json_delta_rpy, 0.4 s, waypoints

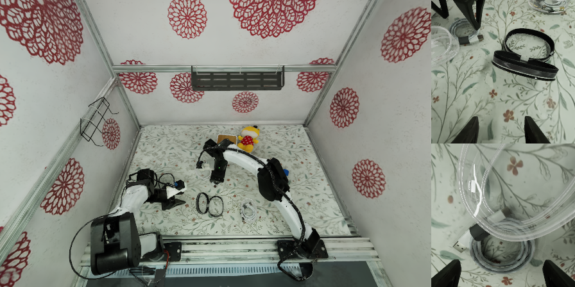R 343 43 39, 0 10 -100, 98 -19 -1, 79. L 205 214 84, 19 -72 -67, -97 -25 0, 44. Camera -134 62 879, 64 -1 -77, -2 -100 0

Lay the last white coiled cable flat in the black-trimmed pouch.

{"right": {"position": {"x": 0.5, "y": 0.5, "z": -29.2}, "rotation": {"roll": 0.9, "pitch": -0.4, "yaw": 0.0}, "grip": 0.86}, "left": {"position": {"x": -1.5, "y": -0.2, "z": -1.1}, "rotation": {"roll": -0.1, "pitch": 0.4, "yaw": 0.0}}}
